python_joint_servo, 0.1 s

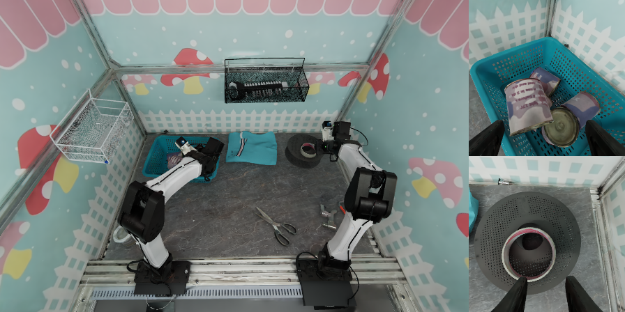R joints -11 110 86 -25 -6 -11, 511 -390 152, 66 -3 -75, 0 -100 5, 36. L joints -29 100 78 -40 -55 -66, 413 237 195, 61 60 -52, 74 -66 12, 85. Camera -118 42 881, 62 -1 -79, -1 -100 1
right.servo_j([-0.189, 1.915, 1.505, -0.442, -0.112, -0.190])
right.gripper.move(0.036)
left.servo_j([-0.499, 1.750, 1.354, -0.694, -0.957, -1.152])
left.gripper.move(0.085)

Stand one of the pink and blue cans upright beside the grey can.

right.servo_j([-0.199, 2.023, 1.702, -0.689, -0.127, -0.205])
left.servo_j([-0.503, 1.889, 1.542, -1.061, -0.973, -1.438])
left.gripper.move(0.084)
